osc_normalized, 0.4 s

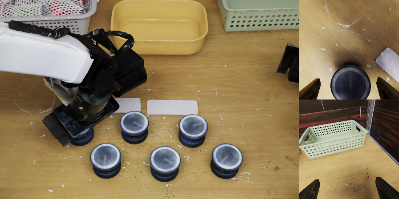R 373 -364 109, 95 -18 -26, -20 -98 -7, 89. L 228 143 46, 28 32 -91, 70 -72 -4, 89. Camera -258 -1 726, 63 -1 -78, -1 -100 0

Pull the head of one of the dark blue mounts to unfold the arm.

[0.000, 0.000, 0.000, 0.000, 0.000, 0.000, -1.00, 0.000, 0.000, -0.018, 0.000, 0.000, 0.000, -1.00]
